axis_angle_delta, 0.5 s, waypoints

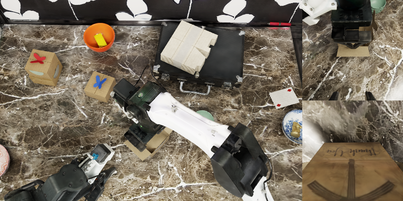R 272 16 70, -2 -2 -100, 73 -69 0, 92. L 155 128 158, 55 -52 -65, -69 -72 0, 30. Camera -1 -3 939, 40 2 -92, 1 -100 -2

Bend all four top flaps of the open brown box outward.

right position: 0.0 0.0 0.4; rotation: 0.75 -0.63 0.19 0.6; gripper: 3.6
left gripper: 3.0
